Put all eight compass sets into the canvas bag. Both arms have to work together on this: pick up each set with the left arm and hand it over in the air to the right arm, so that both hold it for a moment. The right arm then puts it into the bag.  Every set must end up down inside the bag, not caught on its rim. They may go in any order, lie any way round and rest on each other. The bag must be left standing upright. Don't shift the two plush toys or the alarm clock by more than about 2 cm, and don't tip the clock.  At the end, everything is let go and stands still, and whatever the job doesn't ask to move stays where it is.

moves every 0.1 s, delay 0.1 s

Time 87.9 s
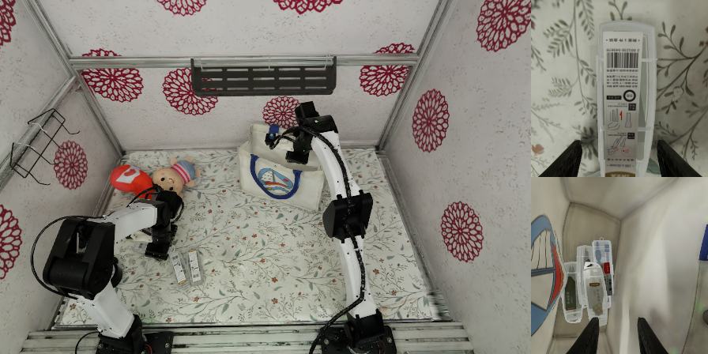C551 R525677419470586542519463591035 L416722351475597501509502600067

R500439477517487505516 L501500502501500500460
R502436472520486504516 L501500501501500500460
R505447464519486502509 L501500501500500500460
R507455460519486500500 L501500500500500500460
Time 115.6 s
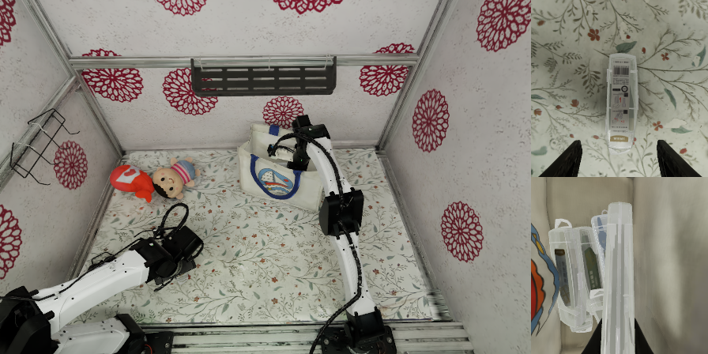C551 R529699420482594528531478593019 L434708333480591536588501547067

R499510489494500498490
R500509492495500499490
R501507496497500499490
R502506498
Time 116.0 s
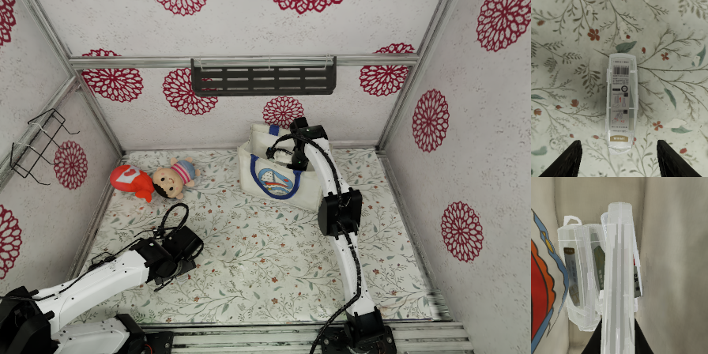C551 R528700417483595525530481593019 L434708333480591536589501547067

R501504499
hold
hold
R500498502
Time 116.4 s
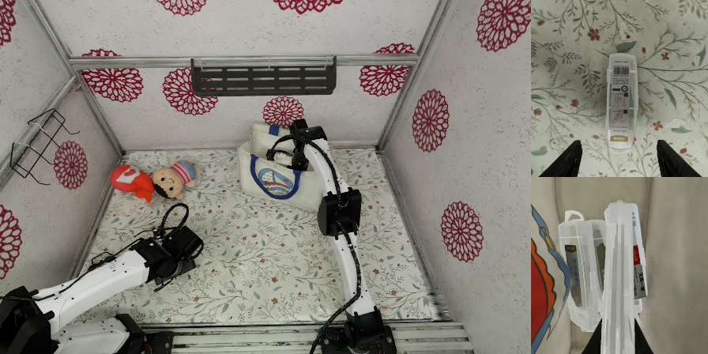C551 R529702416484596522530483594019 L434708332480591536589501547067

R500497502
R500497502
R500497502501500501518 L501509500499501500500
R500497502501500501518 L501517501
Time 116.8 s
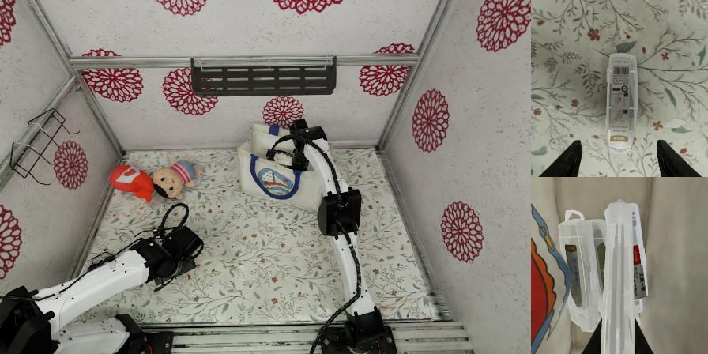C551 R529702416484596522530483594021 L434708332480591536589501547067

R500497502501500501513 L502526502
L503530504500502499500
R497495501501499502500 L504527505
R495489502503499504500 L505522507502502498500
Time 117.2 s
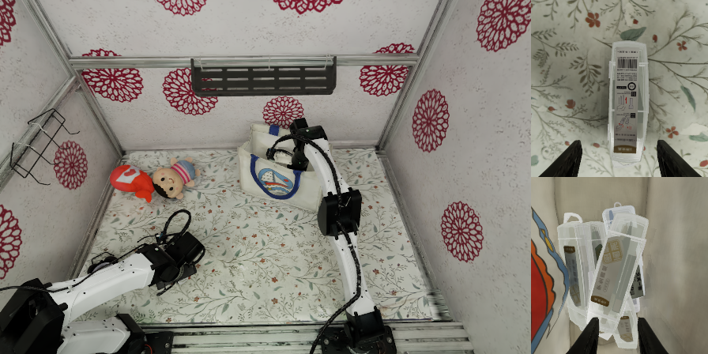C551 R528701417484596524531482593035 L433716331479592534589504546067

R492477504506498507500 L507516508502501498500
R490467505508497509500 L506513507
R488452506512495511500 L504508506
R488439506515495511500 L503504504
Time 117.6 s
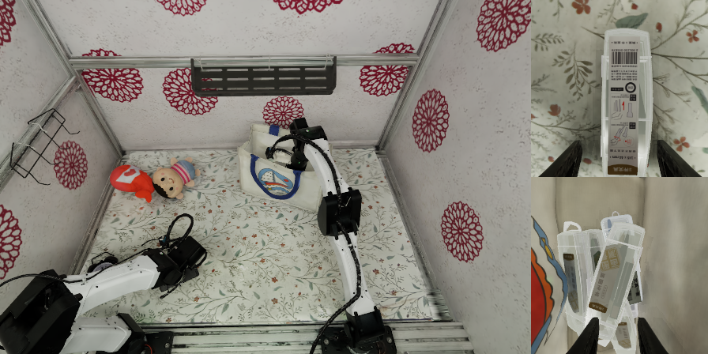C551 R526700418480595526530481593035 L434722332480591535589502545067

R490431505517494511500 L502501504
R492432503517493510500 L501501502
R495435499516491509500 L500502501
R497439496516490507500 L500502501
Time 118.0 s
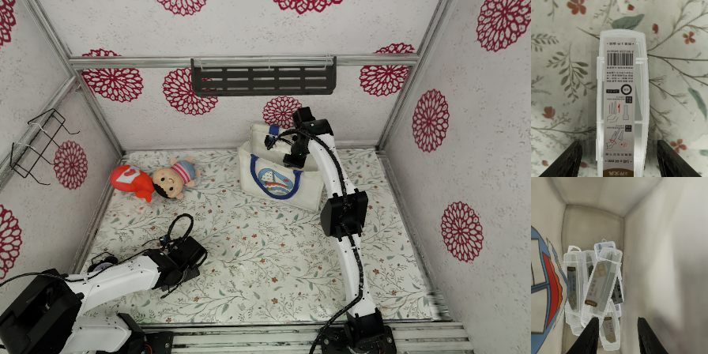C551 R523685420470588537528471591035 L435722333481591536589501545067

R500438489516489505500 L500502501
R502434483518487504500
R505430472520485502517 L500500500500500500460
R508430464522484500517 L501500500500500499460
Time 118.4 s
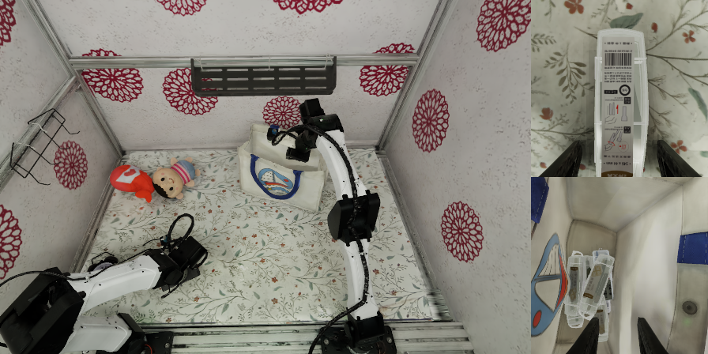C551 R524671417463582543521462590039 L435722333480591536589502545058

R509438456523484498509 L501500500500500499460
R509447453523484497500 L500500500500500499460
R508461451522484495500 L501489500500500499460
R507471451522485494500 L501479500500500500460
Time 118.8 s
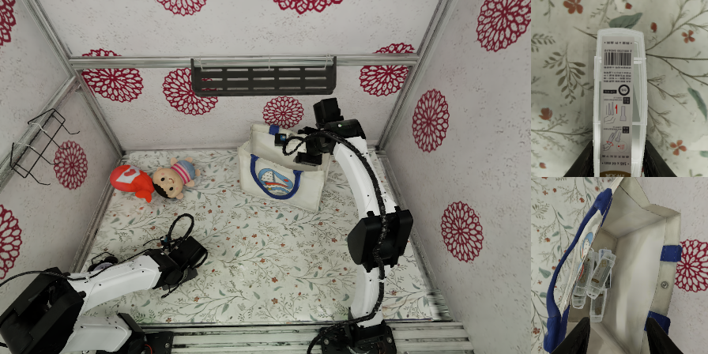C551 R528657401458576551508448585052 L435722333481591536589501545040

R506483448522485493500 L513454504495510497490
R505489447522485493500 L526433510491520494490
R501495445523484493500 L541429513486534490490
R498499446524484494500 L545439508481544490490
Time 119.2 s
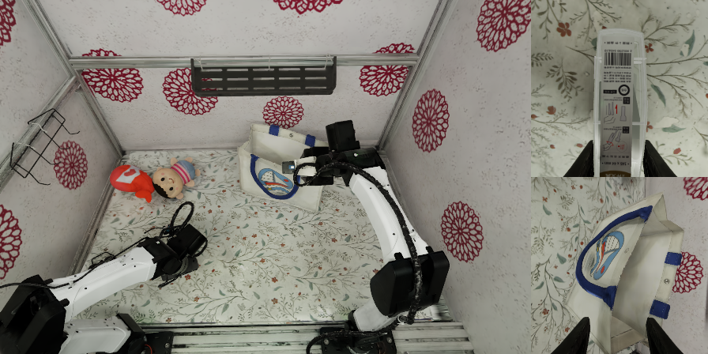C551 R531656382457571556493435576052 L441708337489593535594498535040

R490509444524482495500 L546458501479552490490
R482514444524480495500 L549470498480556488490
R473517449523478497500 L551474499485558484490
R467517456521477499500 L555473501489558479490
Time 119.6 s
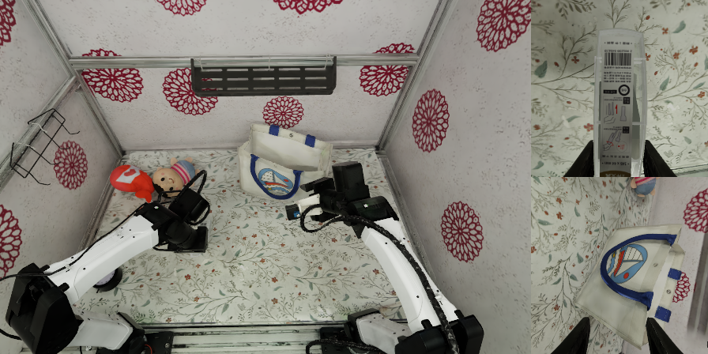C551 R530663362451563560477424561052 L455694342513597519599489490040

R467513469517480502500 L556472504495558475490
R469509479513483503500 L557473506498557471490
R478501490510489503500 L557473506502555468490
R485496495508492503500 L557472507505554465490
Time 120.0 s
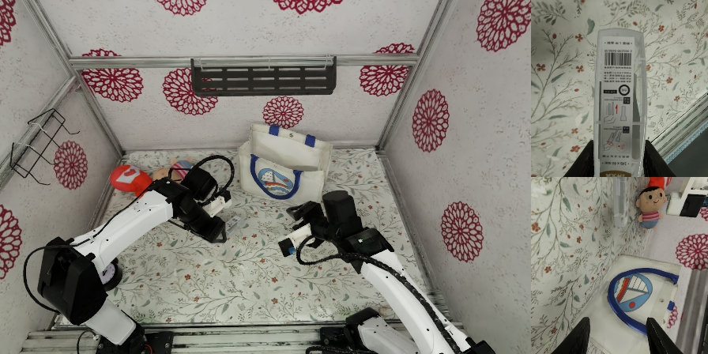C551 R521671350440557556466419547052 L471688346537593498576468443040

R492493497507495503500 L554473506507549463490
R495494497506497503500 L551472505509545462490
R497496496504497502500 L539475502507534468490
R497496496504497502500 L529477500506525474490
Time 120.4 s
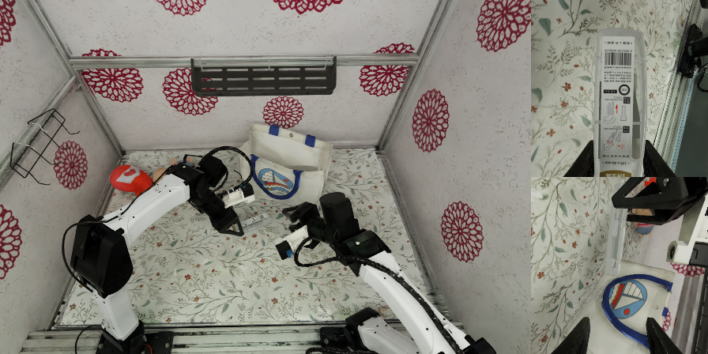C551 R518670350437554556466416543052 L486685351558579480531456416040

R497496497503498502500 L518480498503515481490
R498496497503498502500 L511482497501509486490
R498497497503498501500 L508485498500505490490
R498498498 L506487500499503492490
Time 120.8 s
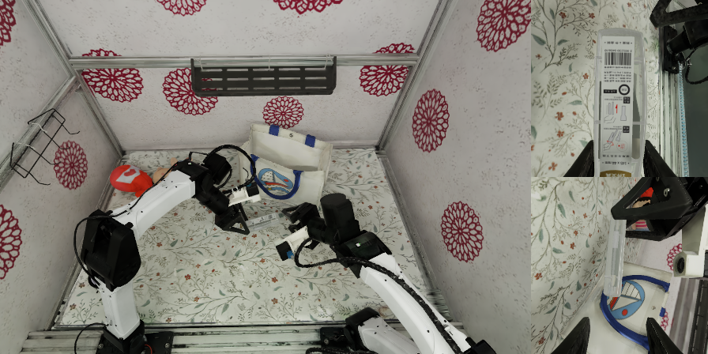C551 R518669350436553556466415541052 L490682350564572474511457410040

L506488501499501493490
L506488501498501493490
L505491500498500495490
L504494500499500496490
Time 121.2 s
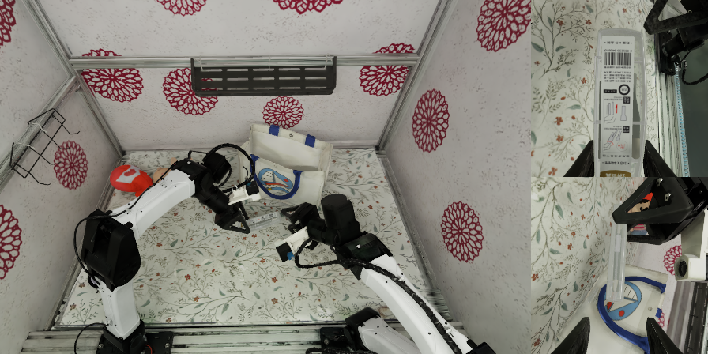C551 R518669350435551556466414539052 L491680351567570473508457410040

L502497499
hold
hold
hold
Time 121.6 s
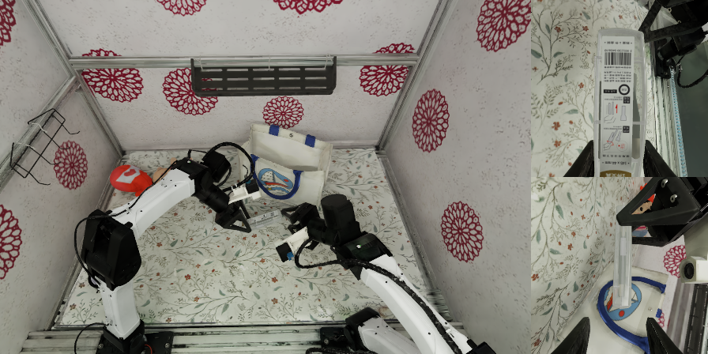C551 R518669350435551556466414539052 L492679350568567472507456410040

hold
R493505505
R485509511500500498500
R478515518
R478517525500503499500
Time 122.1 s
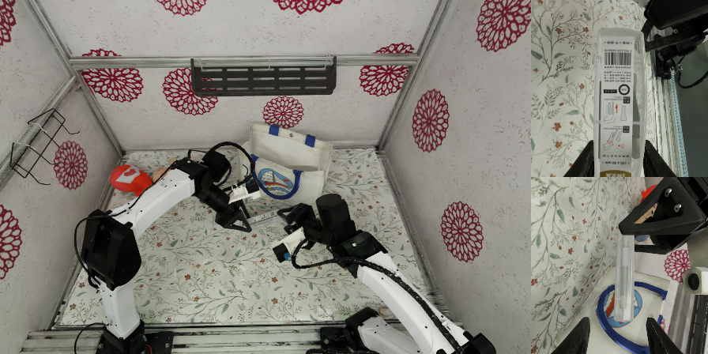C551 R514671350434553553464415539052 L492679351569567472507456410040

R483511525502505501500
R488505523503505502500
R495499516503505502500
R499495511503505502500
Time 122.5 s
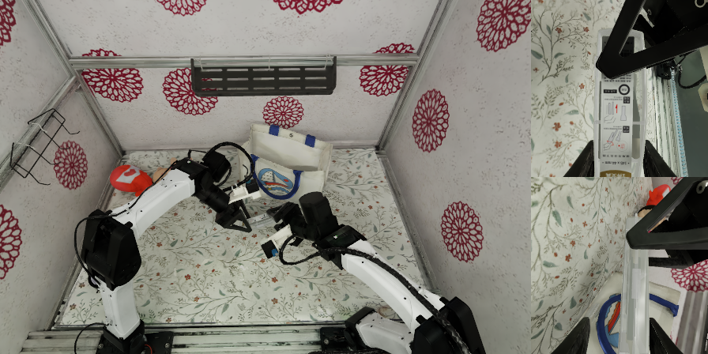C551 R508677355435554553462416539052 L492679351569567472507456410040

R501496507502504501460
R501497506501504501460
R502498505500503500479
R503501504500503499493
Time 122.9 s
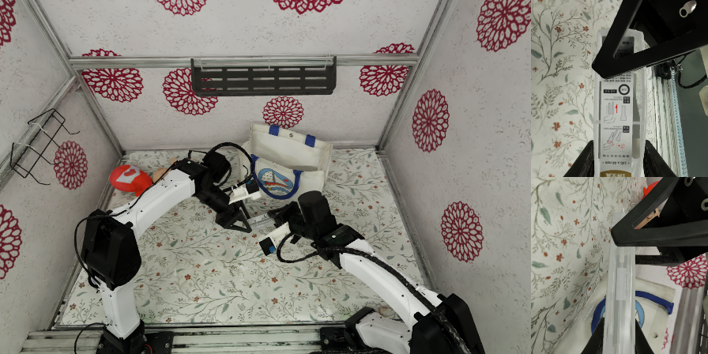C551 R507676357434552555465415538019 L492679350569567472507456410040

R503501503500502499493
R502501503500502499493
R502501503
R502501502
R502501502
R502501502
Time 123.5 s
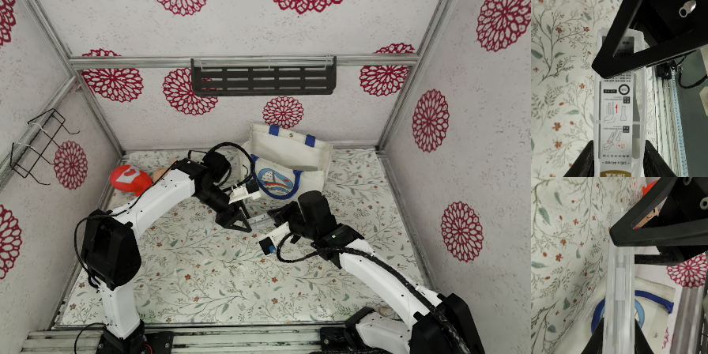C551 R507676357434552555465415539019 L492679351569567473507456410040

R502501502 L499499499500500501528
R502501502 L499499499500500501528
R502501502 L499499499500500500526
R498495499
R496492498501497503490
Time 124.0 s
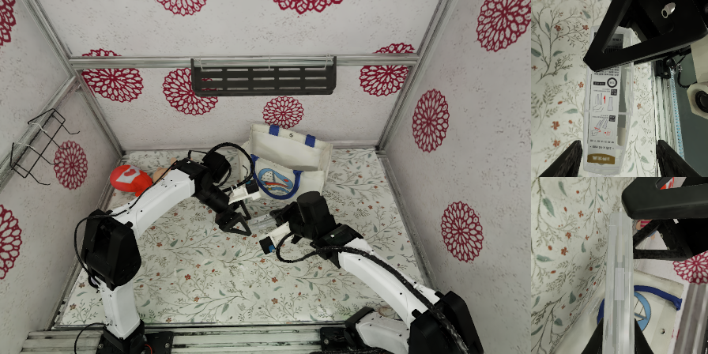C551 R509678358439555557464416541019 L492679350568567472507455411067

R496492498501497503490
R496492498501497503490
R495492498502497503490 L493500503498499501500
R496492498502498502490 L486500504496499501500
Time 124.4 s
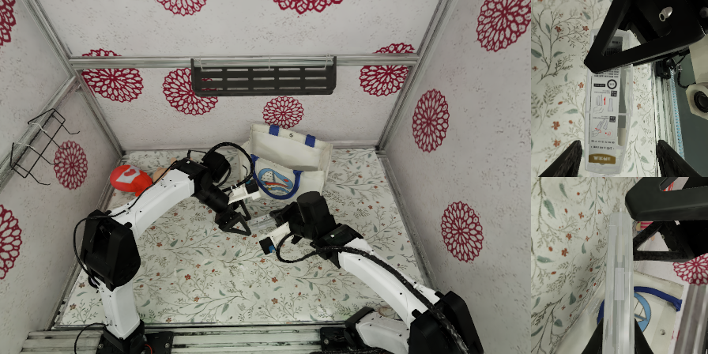C551 R508678357438555556464416541019 L492679350569567472507456411067

R499485507500501504490 L465502499483491501500
R502478515497504505490 L449505493471484501500
R508462533491510509490 L446491494487484500500
R514457548484516511490 L451474497507488499500
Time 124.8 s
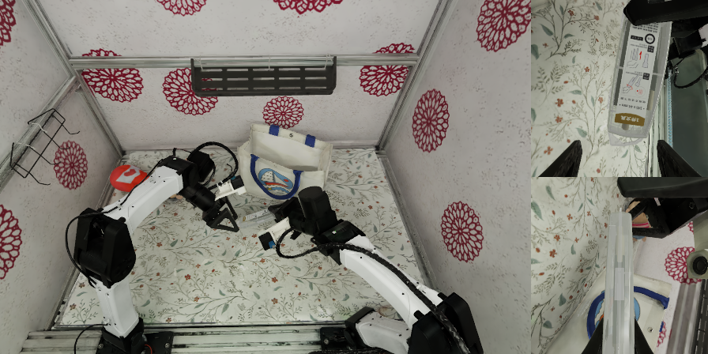C551 R507671360436551557468414540019 L479681353570565472520445419067

R519458558477519513490 L468466498531497505500
R521464559472520514490 L477472499544503513500
R522479557468520514490 L482489503547505522500
R522493556466520514490 L483502508547504528500
